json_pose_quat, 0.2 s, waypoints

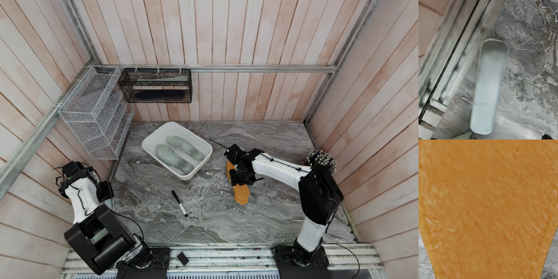R 295 -94 77, 17 1 -98, 13 -99 1, 55. L 204 494 123, 21 19 -96, 49 -87 -7, 65. Camera -122 49 892, 64 0 -77, -1 -100 0
{"right": {"position": [0.295, -0.094, 0.077], "rotation": [0.001, -0.994, -0.067, -0.088], "gripper": 0.055}, "left": {"position": [0.204, 0.494, 0.123], "rotation": [0.068, -0.959, -0.246, -0.126], "gripper": 0.065}}

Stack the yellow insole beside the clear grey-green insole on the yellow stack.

{"right": {"position": [0.296, -0.093, 0.075], "rotation": [0.002, -0.994, -0.068, -0.088], "gripper": 0.015}, "left": {"position": [0.205, 0.495, 0.121], "rotation": [0.066, -0.959, -0.243, -0.128], "gripper": 0.066}}
